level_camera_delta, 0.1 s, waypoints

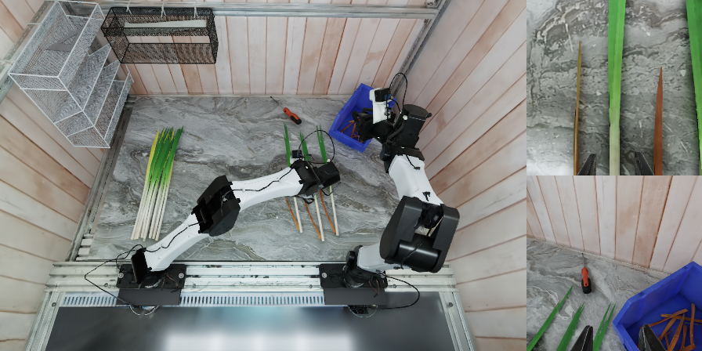R 302 648 578, -36 30 88, 93 1 37, 31. L 114 861 438, -7 87 49, 99 2 10, 28. Camera 895, 0 88 48, 100 -1 0

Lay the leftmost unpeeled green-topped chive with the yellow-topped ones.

R500500500500500499501 L495524501499500499501
